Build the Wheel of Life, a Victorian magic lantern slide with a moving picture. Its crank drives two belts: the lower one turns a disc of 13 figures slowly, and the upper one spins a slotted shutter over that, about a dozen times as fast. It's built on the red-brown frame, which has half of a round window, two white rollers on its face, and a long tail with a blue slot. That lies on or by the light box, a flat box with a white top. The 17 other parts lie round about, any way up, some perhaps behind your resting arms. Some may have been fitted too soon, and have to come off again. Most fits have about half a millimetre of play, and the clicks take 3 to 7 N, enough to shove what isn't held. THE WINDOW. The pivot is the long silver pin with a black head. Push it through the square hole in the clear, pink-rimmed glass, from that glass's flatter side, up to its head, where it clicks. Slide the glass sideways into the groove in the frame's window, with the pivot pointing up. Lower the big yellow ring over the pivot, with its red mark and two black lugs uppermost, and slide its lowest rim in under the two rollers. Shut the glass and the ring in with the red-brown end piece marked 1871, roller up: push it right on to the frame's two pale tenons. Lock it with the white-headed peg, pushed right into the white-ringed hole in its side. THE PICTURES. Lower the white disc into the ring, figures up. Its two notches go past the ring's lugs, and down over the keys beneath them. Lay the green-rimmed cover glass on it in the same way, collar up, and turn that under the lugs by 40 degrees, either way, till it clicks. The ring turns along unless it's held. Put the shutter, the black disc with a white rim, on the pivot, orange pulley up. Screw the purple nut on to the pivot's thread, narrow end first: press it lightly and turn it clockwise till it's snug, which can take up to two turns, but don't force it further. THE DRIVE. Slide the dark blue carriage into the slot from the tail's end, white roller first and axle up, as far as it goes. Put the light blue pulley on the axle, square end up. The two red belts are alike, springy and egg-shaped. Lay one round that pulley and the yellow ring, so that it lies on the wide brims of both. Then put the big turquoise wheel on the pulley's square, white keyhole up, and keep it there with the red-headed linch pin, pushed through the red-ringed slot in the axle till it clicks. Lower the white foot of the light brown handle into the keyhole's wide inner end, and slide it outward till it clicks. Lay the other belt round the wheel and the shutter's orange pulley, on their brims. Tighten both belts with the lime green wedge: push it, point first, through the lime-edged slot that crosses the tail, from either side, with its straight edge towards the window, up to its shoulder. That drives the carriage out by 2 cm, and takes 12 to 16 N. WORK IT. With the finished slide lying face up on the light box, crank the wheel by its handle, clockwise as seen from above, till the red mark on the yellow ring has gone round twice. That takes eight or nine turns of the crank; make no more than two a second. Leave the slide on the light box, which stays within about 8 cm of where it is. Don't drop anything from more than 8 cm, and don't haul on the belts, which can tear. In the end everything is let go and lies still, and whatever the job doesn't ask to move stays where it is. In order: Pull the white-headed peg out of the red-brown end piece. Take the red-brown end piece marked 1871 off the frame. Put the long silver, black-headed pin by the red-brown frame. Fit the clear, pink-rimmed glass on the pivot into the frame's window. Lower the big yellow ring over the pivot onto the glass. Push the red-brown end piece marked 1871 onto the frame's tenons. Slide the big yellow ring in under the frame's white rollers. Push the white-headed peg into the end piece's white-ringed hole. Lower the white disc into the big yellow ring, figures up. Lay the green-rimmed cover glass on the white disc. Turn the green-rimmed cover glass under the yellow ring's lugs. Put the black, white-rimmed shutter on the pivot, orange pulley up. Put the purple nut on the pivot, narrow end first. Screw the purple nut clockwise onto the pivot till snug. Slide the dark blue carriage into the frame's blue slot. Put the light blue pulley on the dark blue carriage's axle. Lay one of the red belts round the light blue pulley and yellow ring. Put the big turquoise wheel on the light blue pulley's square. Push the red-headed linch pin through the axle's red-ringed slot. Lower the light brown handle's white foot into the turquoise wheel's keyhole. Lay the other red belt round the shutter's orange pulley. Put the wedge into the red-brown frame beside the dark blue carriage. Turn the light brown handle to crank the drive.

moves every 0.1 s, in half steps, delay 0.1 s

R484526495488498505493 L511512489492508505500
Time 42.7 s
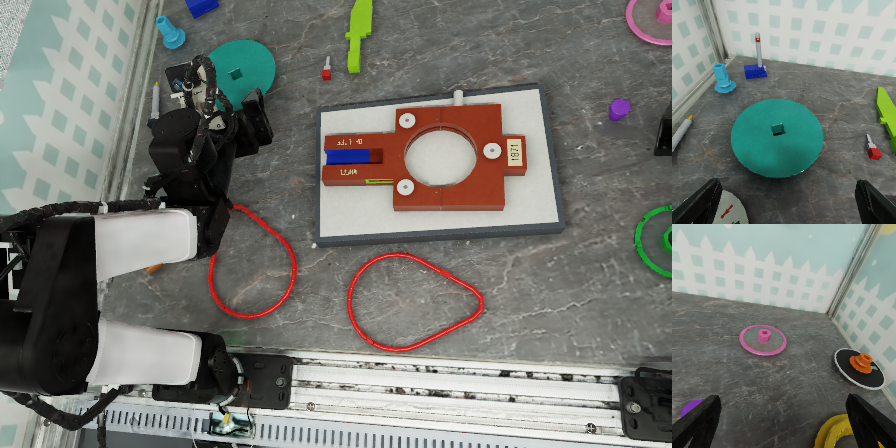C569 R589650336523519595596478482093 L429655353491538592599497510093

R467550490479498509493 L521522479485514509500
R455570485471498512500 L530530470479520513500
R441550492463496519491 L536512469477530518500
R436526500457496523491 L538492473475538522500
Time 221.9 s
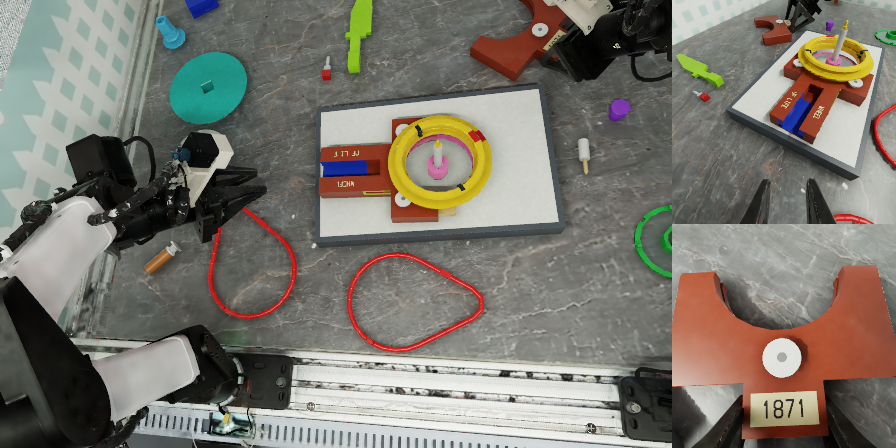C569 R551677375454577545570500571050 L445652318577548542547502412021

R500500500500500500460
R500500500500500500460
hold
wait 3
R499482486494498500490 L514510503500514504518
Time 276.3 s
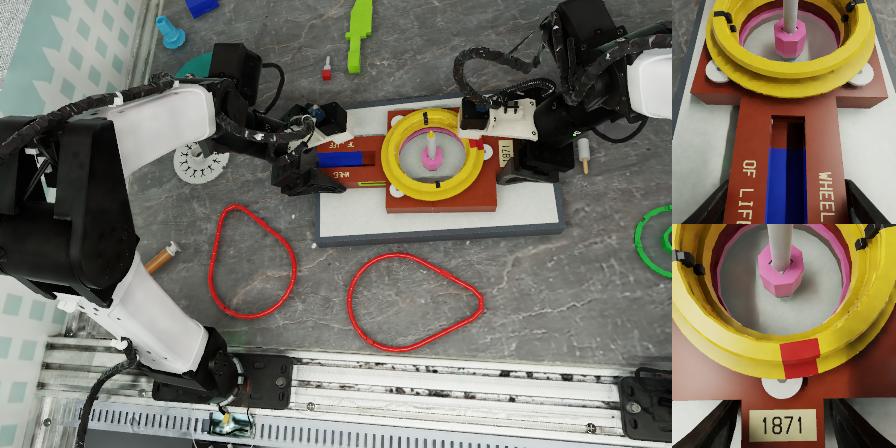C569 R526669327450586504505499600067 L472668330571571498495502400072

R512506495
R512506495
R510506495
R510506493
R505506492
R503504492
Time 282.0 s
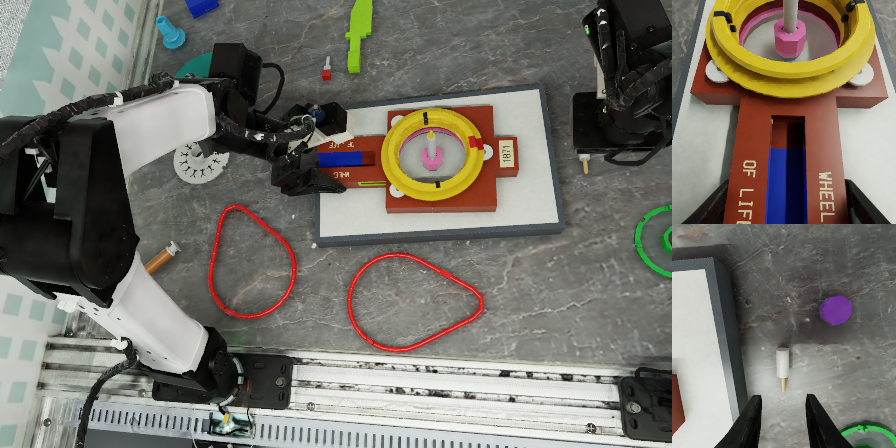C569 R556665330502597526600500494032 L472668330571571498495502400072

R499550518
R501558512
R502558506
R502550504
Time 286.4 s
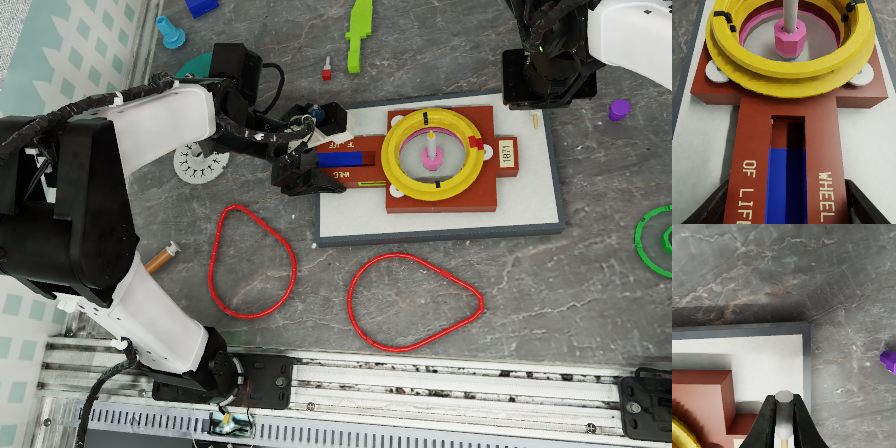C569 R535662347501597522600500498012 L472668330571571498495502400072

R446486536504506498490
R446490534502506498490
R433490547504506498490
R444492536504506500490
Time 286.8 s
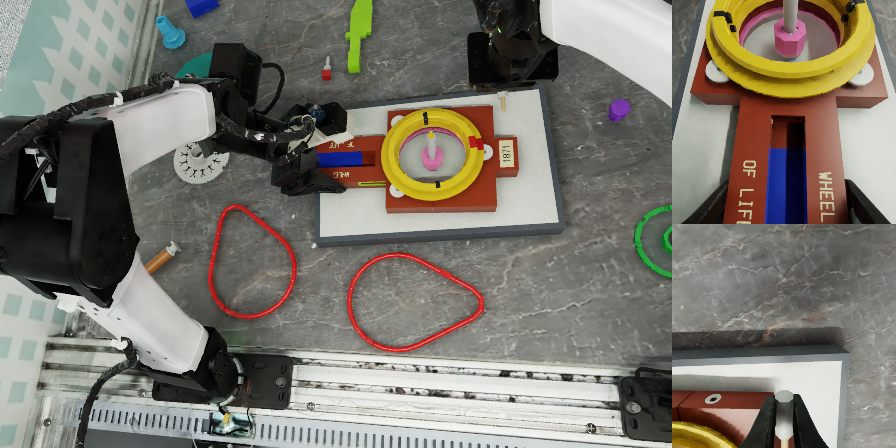C569 R525661355500597524600501498012 L472668330571571498495502400072

R452502525504506498490
R461506519502508498490
R458506527504508498490
R459508523504506498490
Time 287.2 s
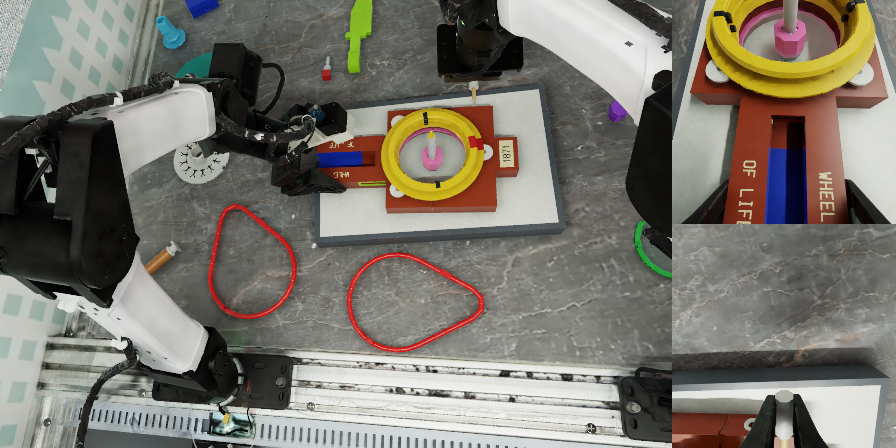C569 R517664359500597524600501497012 L472668330571571498495502400072

R467506514504506498490
R478504505502504498490
R486504501504506498490
R490504501504504498490
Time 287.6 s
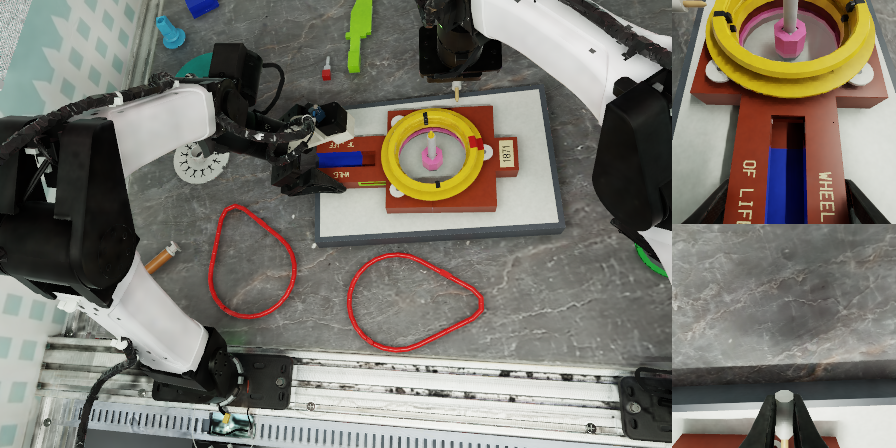C569 R513667361500597523600501496012 L472668330571571498495502400072

R490506501504504498490
R490512499504504498490
R490518499504504498490
R490518499504504498490
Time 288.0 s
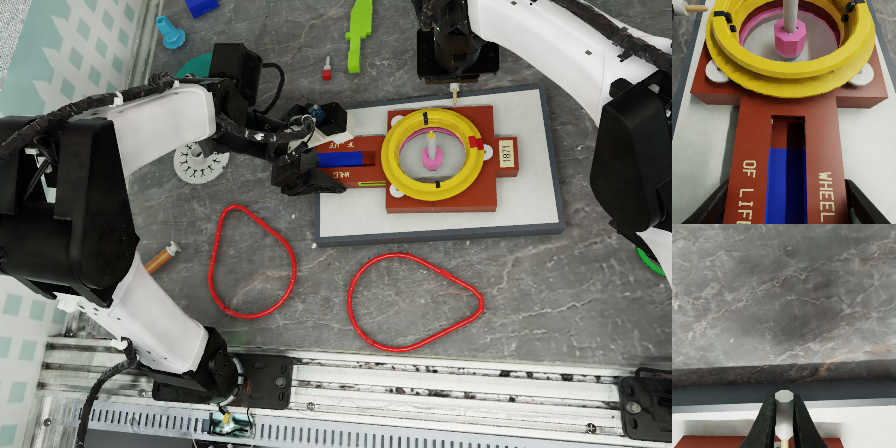C569 R513668360501597523600500496012 L472668330571571498495502400072

R490510501506504500490
R492502505506504500490
R494498504506504500490
R492492507506504500490
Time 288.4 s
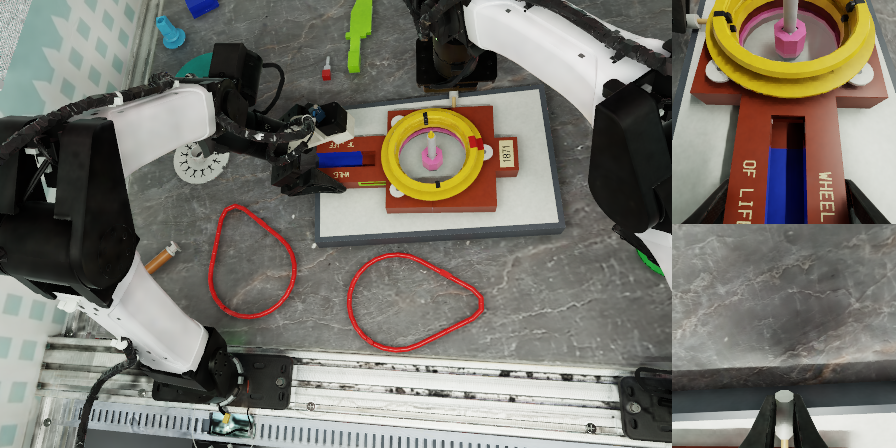C569 R512670359501597523600500496012 L472668330571571498495502400072

R494492506506504500490
R494492504506502500490
R494492504
R498494502
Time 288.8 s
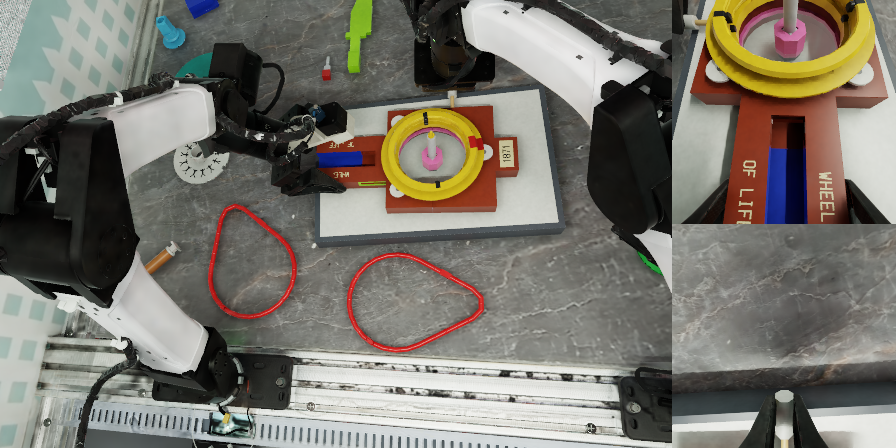C569 R512670360501597525600500495012 L472668330571571498495502400072

R500494502
R502496500
R502496500
R502496500
R502494500
R500494500
R502494500
R500494500
R500494500
R500496498
R500496498
R500496500
R500494500
R500494500
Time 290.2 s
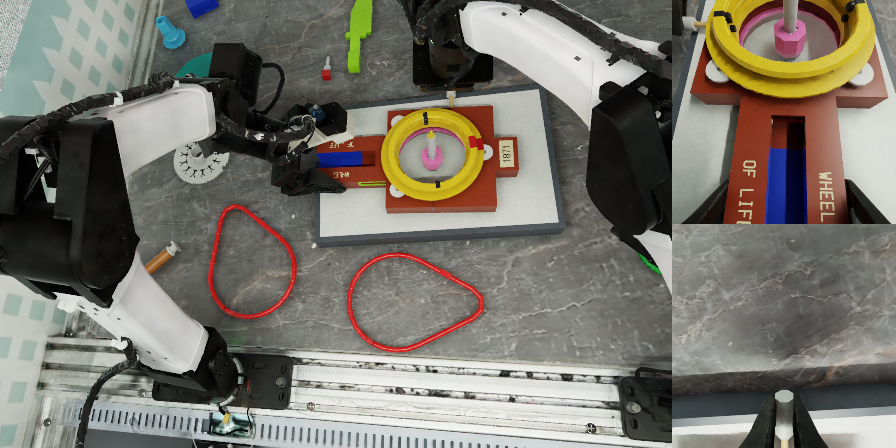C569 R512670360502597525600500495012 L472668330571571498495502400072

R500494500
R500494500
R500494500
R498492498
R498488496
R498490496
R500492496
R500494496
R500498496
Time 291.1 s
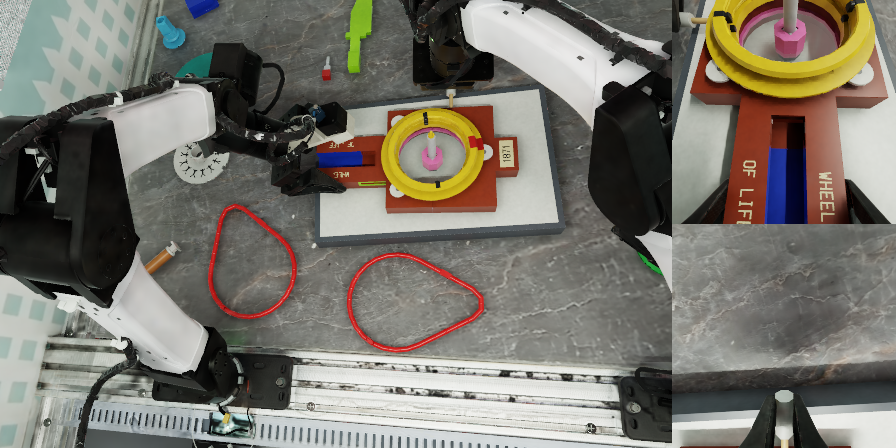C569 R512669360501597526600500495012 L472668330571571498495502400072

hold
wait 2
R498500494
R495500492
R496500494
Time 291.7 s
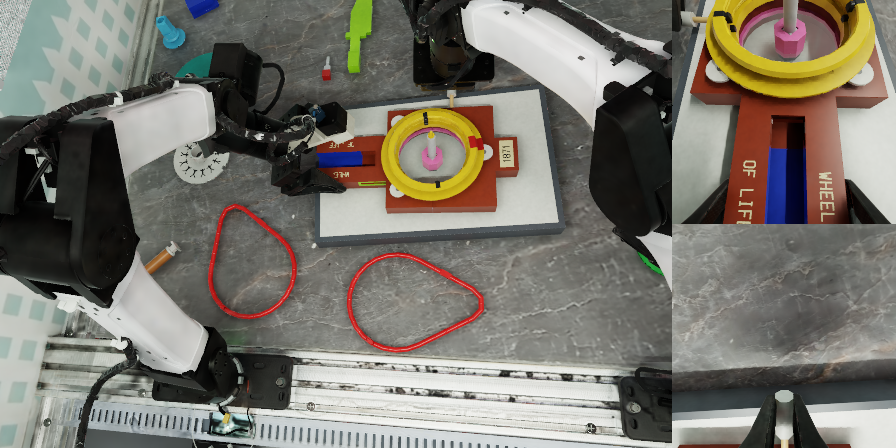C569 R512669359502597525600500495012 L472668330571571498495502400072

R496498498
hold
hold
hold
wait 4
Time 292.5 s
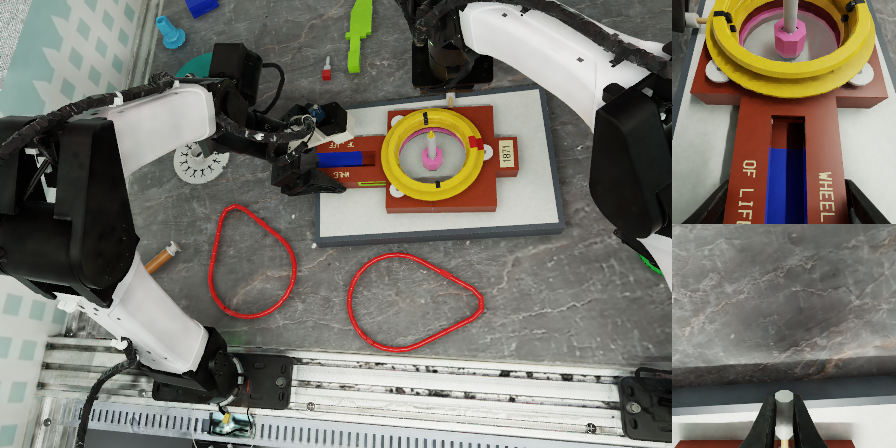C569 R511669359502597525600500495012 L472668330571571498495502400072

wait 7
R498500500
R498500498
R500500496
R500500494
R499500492
R499502488
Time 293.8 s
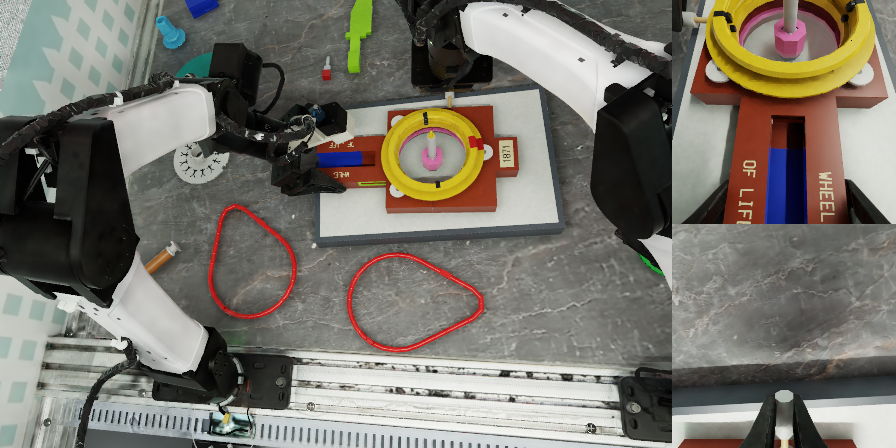C569 R511668359501597526600501495012 L472668330571571498495502400072

R501506484
R501508480
R500508474
R502508470
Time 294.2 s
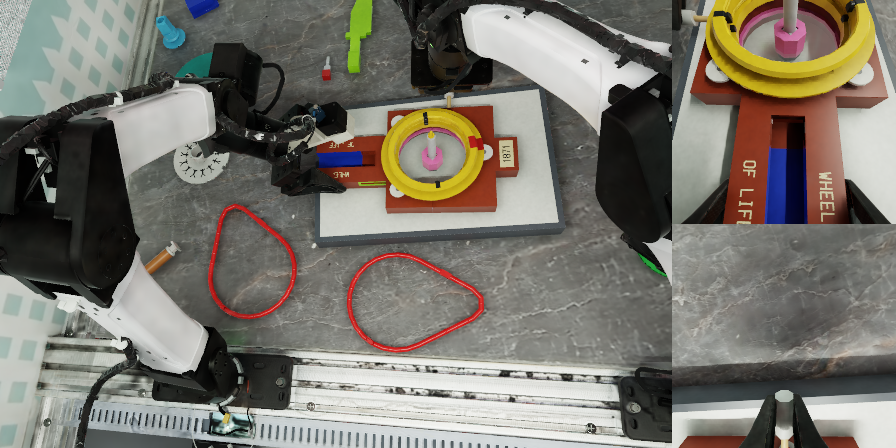C569 R511668359501596529600501494012 L472668330571571498495502400072

R502510464492500497490
R499510460490498497490
R499512456490498497490
R499512456488496497490
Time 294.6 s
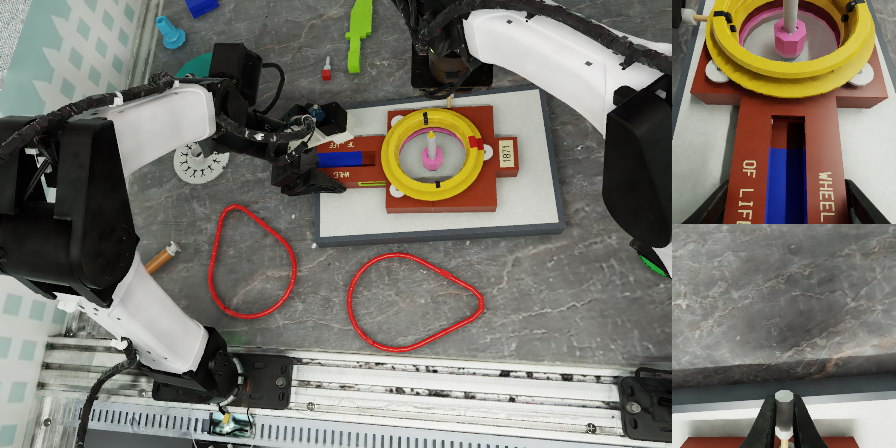C569 R511667359501595532600502493012 L472668330571571498495502400072

R499512456486496497490
R497514456484496497490
R497514456484496497490
R497514456484496497490
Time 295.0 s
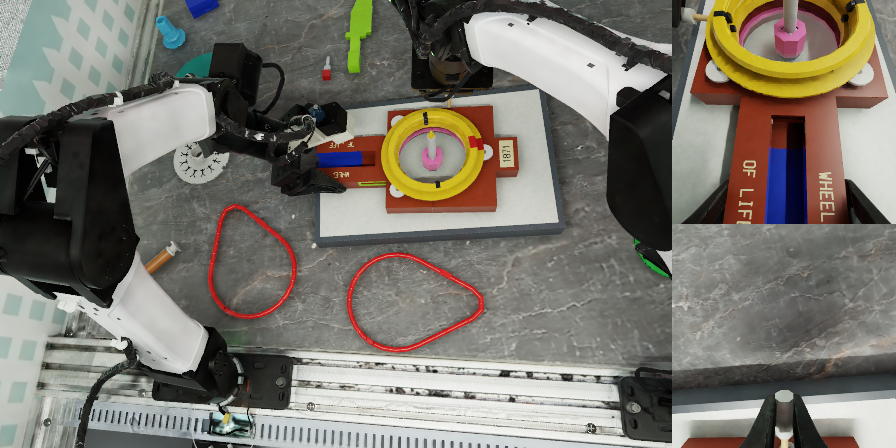C569 R511667359501594533600502492012 L472668330571571498495502400072

R497514456484494497490
R500500500500500500490
R500500500
hold
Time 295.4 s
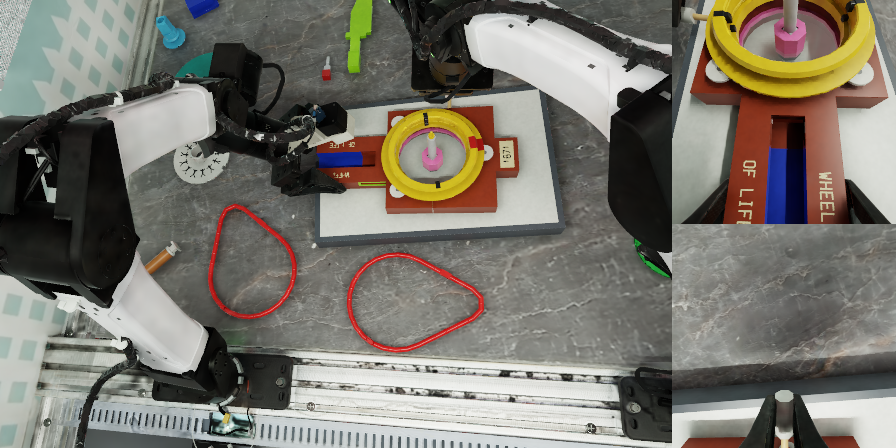C569 R511667358501594533600502492012 L472668329571571498495502400072

hold
R500506500492496501490
R502512500486494501490
R504516506482494501490
R507530508478494499490
R511546511482494495490
R517556511485496493490
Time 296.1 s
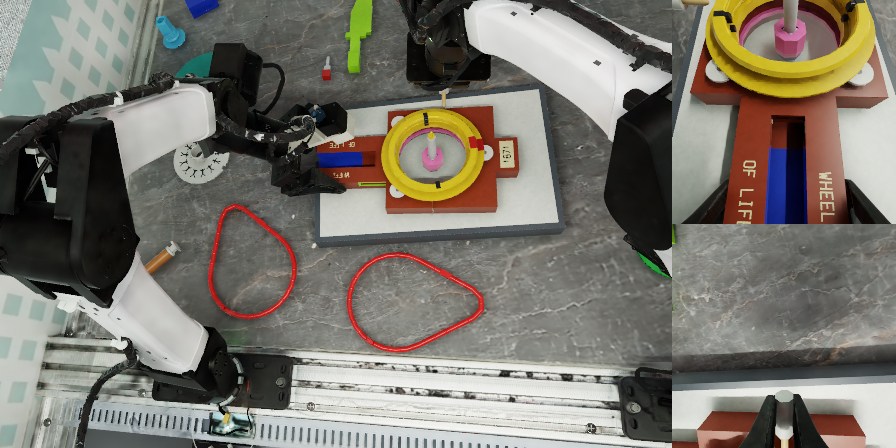C569 R508663357497596527600505495012 L472668329571571498495502400072

R521554511489498493490
R517544517496500494490
R513540521
R513540521
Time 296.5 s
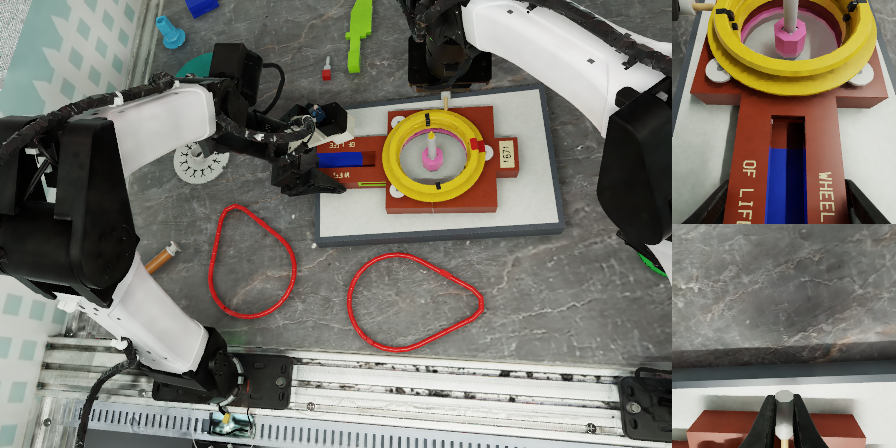C569 R509665356498597524600503496012 L472668329571571498495502400072

R511536521
R509528517
R509528513
R509528509
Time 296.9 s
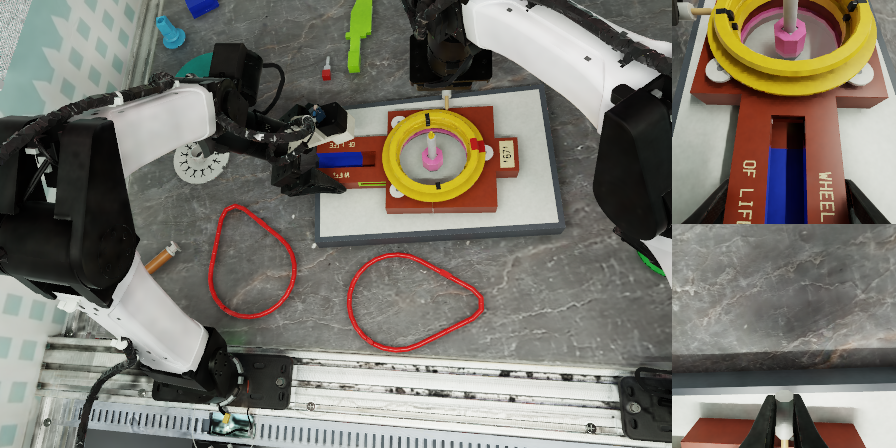C569 R510666357497597523600503496012 L472668329571571498495502400072

R509528509
R509528509
R509518515
R508502526
R508494530502504496490
R509490513
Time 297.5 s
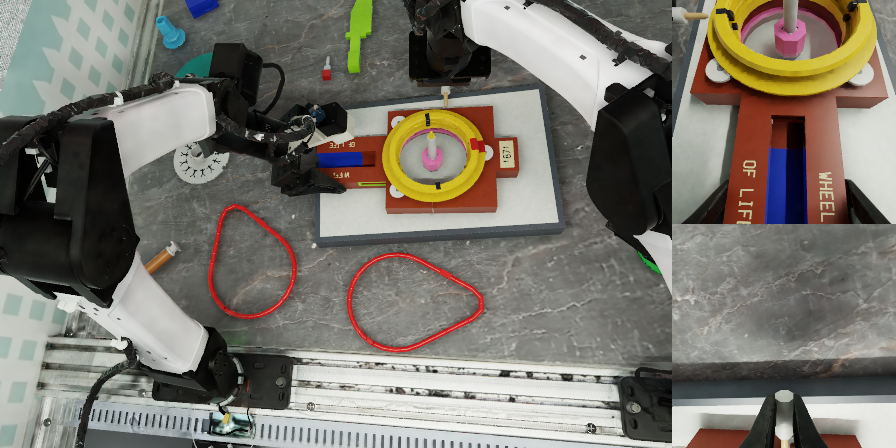C569 R510668361498597523600503495012 L472668329571571498495502400072

R508482499
R504480496
R502480498
R500482500
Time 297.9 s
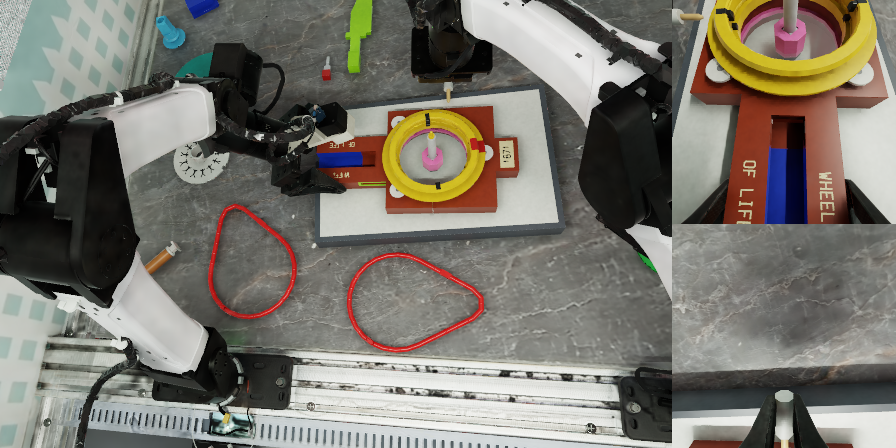C569 R511668361499597522600502495012 L472668329571571498495502400072

R500482500
R500484500
R498486500
R498488500
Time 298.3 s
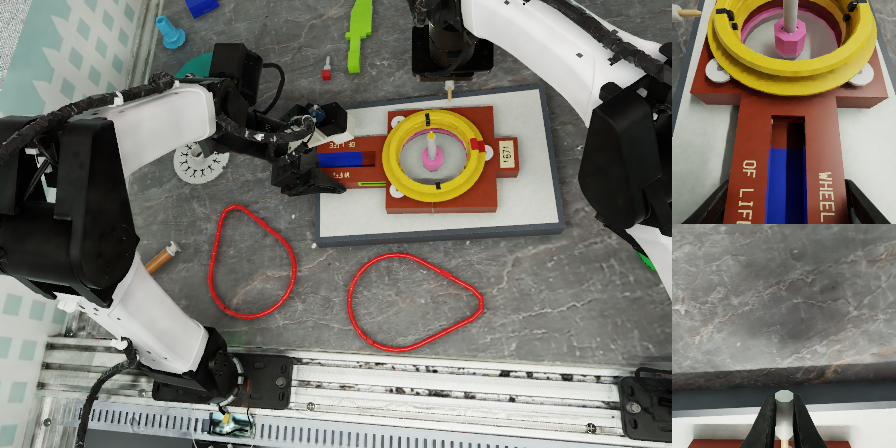C569 R511667361500597523600501495012 L472668329571571498495502400072

R498488500
R498488500
R498488500
R498488500
R498490500
R498490502
R498490502
R498490500
R498490500
R498490500
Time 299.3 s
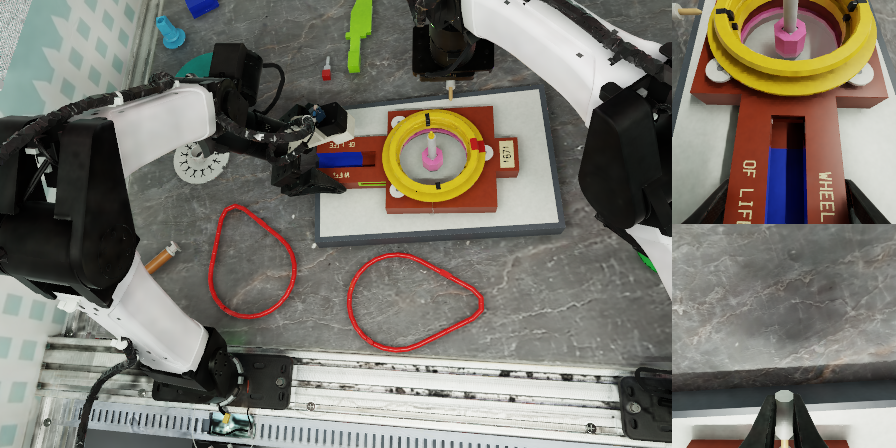C569 R511667361500597523600501494012 L472668329571571498495502400072

R500494500
hold
hold
R500506500
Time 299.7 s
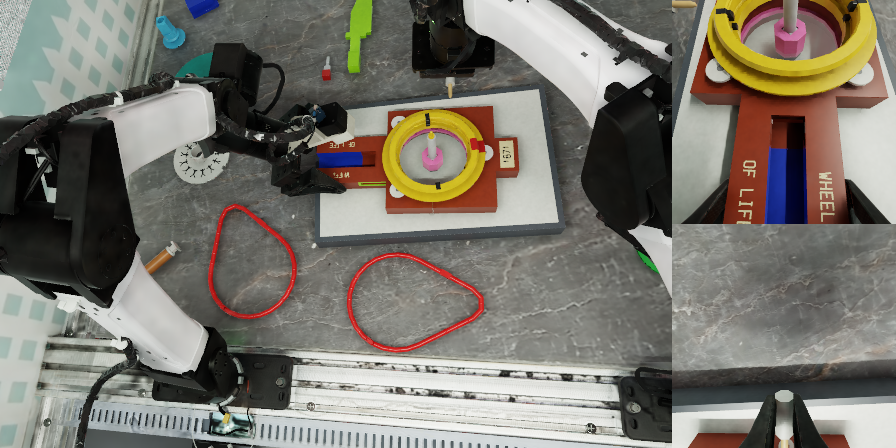C569 R511665362500597524600502495012 L472668329571571498495502400072

R500506500
R500506500
R500506500
R500512502
R502518502502500500490
R502524502
R504526500
R500512506
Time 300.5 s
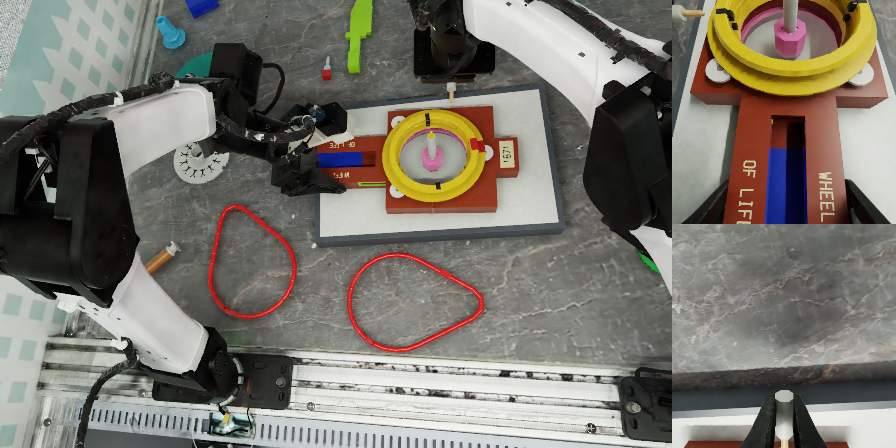C569 R512669361501597523600501494012 L472668329571571498495502400072

R500504506
R500502502502498502490
R500500496
R498498494
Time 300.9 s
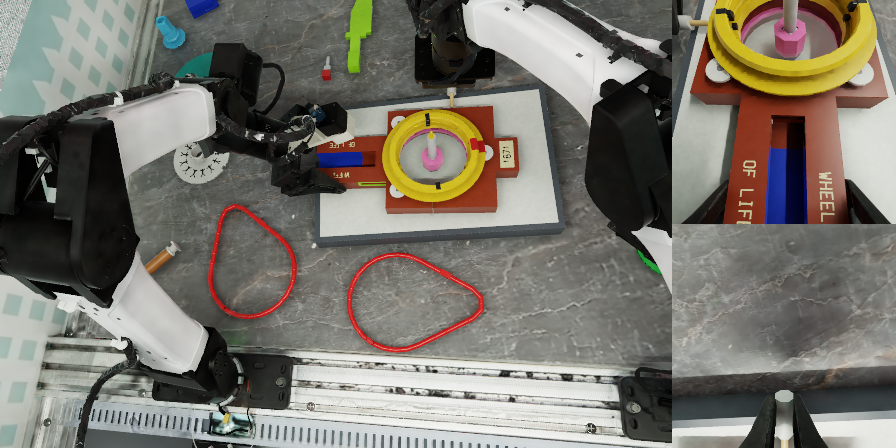C569 R512670361500597524600501495012 L472668329571571498495502400072

R498498494
R498496498
R498496498
hold
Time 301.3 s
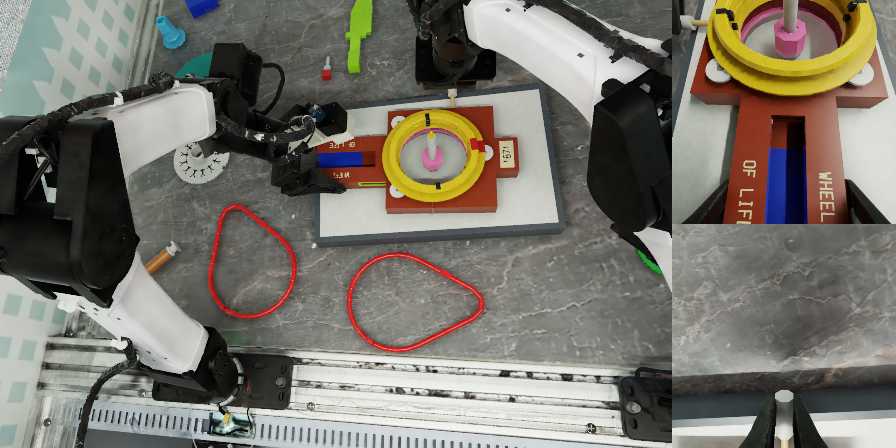C569 R512670361500597524600501495012 L472668329571571498495502400072

R498498498
R498498498
hold
hold
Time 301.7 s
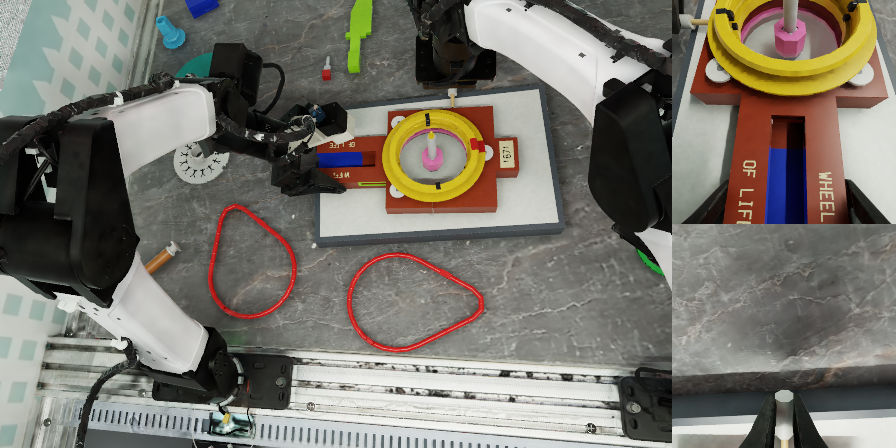C569 R512670360500597524600501495012 L472668329571571498495502400072

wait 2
R498500496
R496500494
R496498494
R496496494500502500490
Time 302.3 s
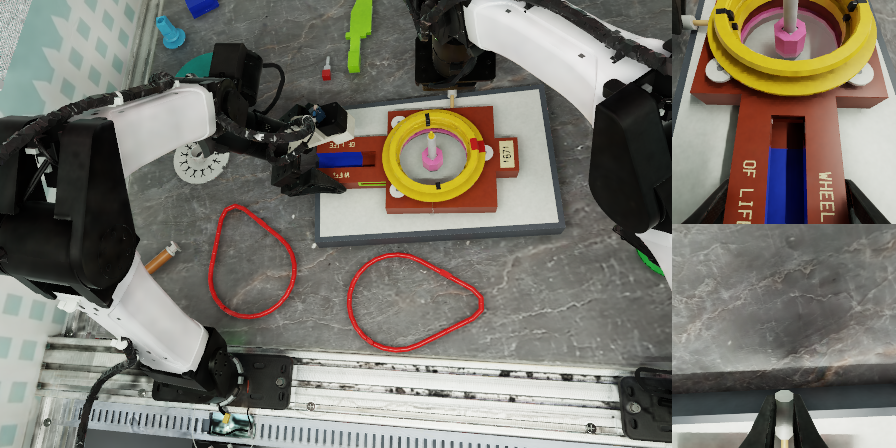C569 R512670360500597524600501495012 L472668329571571498495502400072

R498498496
hold
hold
hold
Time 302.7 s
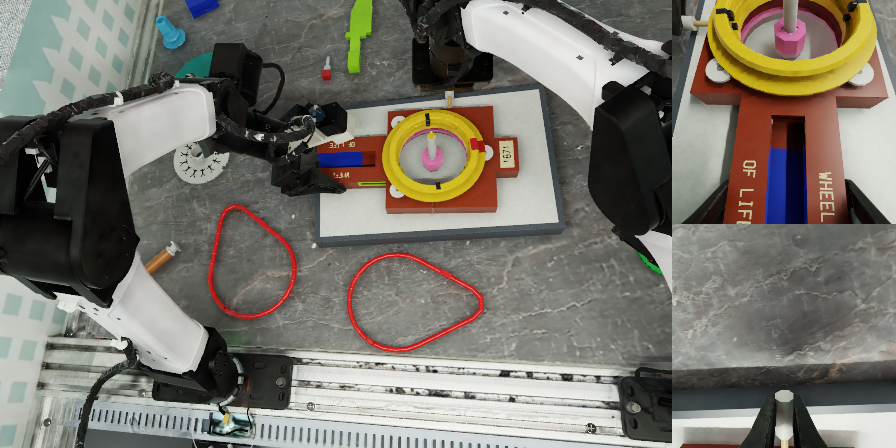C569 R511670359500597524600502496012 L472668329571571498495502400072

hold
hold
hold
hold
hold
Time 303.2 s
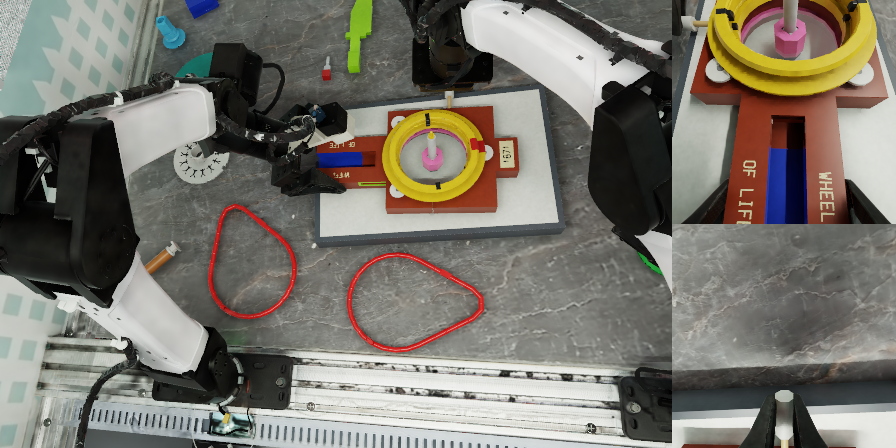C569 R511670359500597524600502495012 L472668329571571498495502400072

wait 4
R502500498
R502500498
R502500498
hold
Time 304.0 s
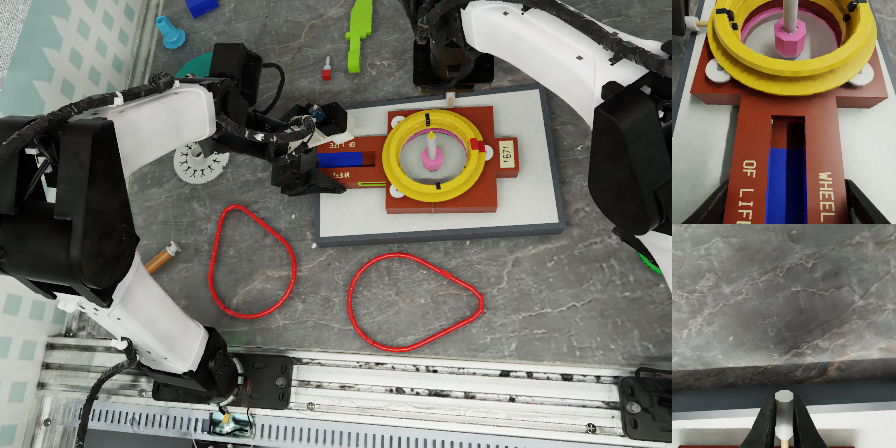C569 R512670359501597523600501494012 L472668329571571498495502400072

R500496500
R498496502
hold
hold
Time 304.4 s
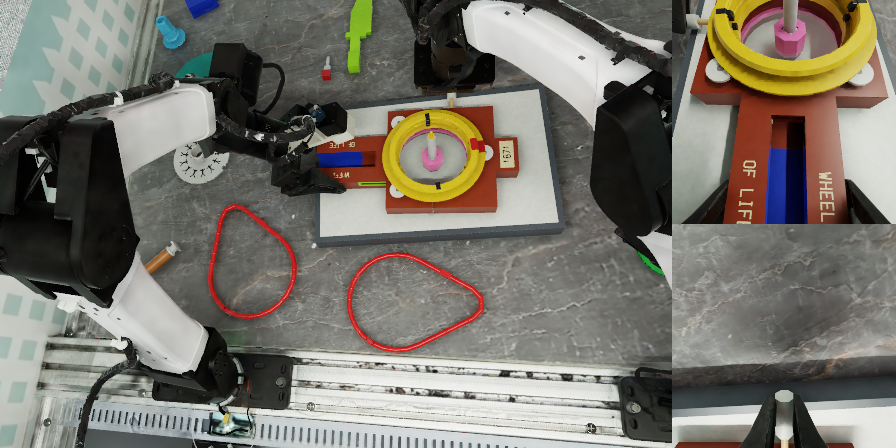C569 R512670358500597523600501494012 L472668329571571498495502400072

hold
R498500502
R496500500
R498500498
R498500494
R497500492
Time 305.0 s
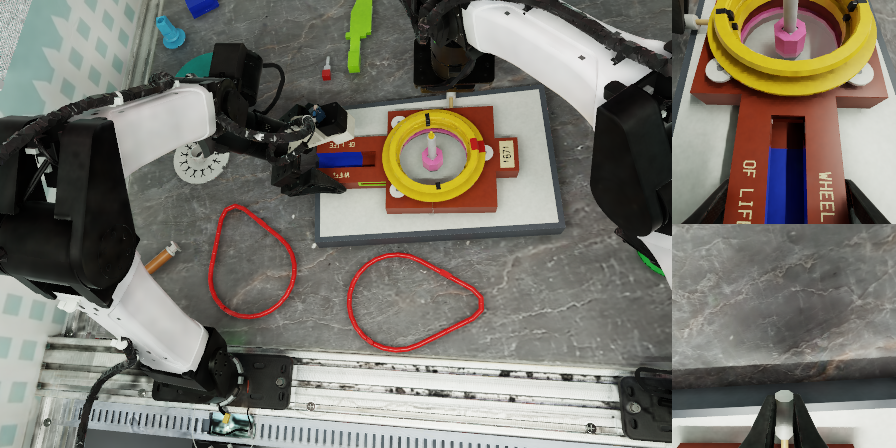C569 R512670359500597524600501494012 L472668329571571498495502400072

R497500492
R497498490
R497498490
R497498492
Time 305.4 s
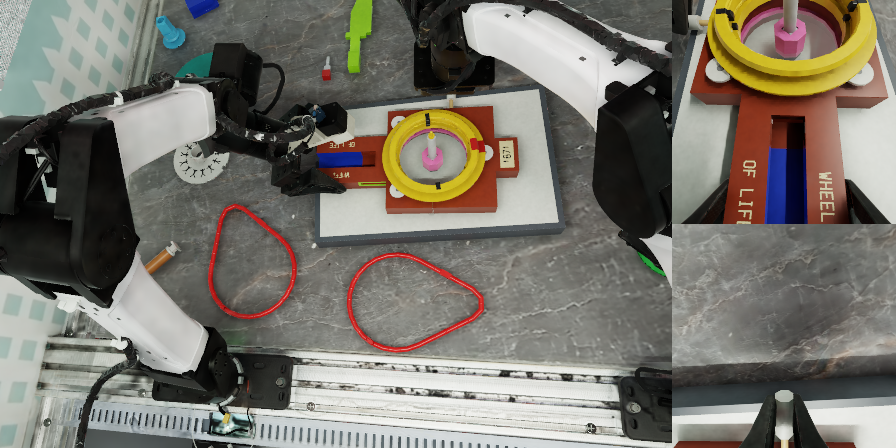C569 R512670358500597524600501494012 L472668329571571498495502400072

R497500492
R498502494
R500502496
R500502496
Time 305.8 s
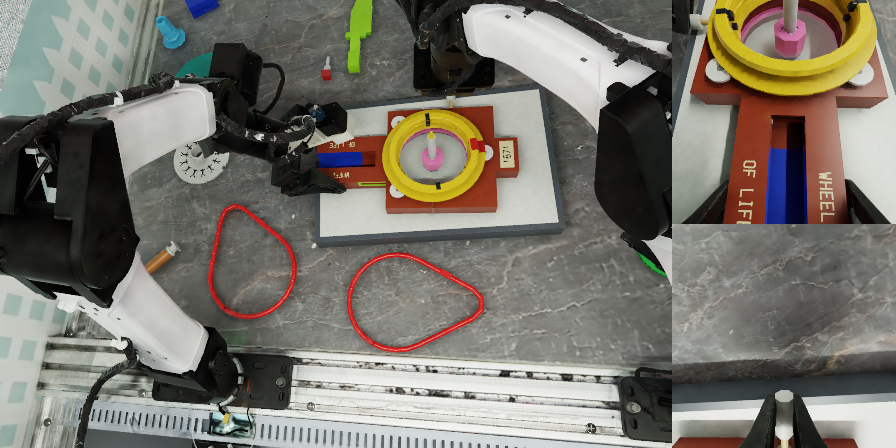C569 R511670357500597524600501494012 L472668329571571498495502400072

R500502496
hold
hold
hold
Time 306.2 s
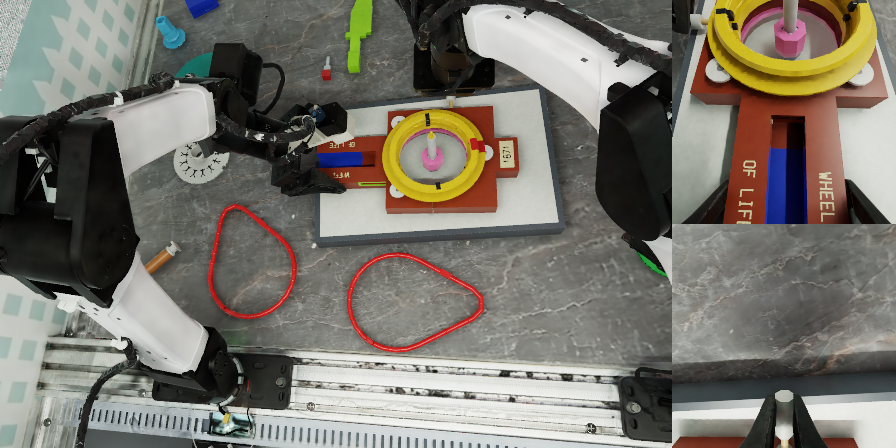C569 R511669357500597524600501494012 L472668329571571498495502400072

hold
R499502490
R499504484
R499504478496498500490
R498506476494498498490
R501506480494498498490
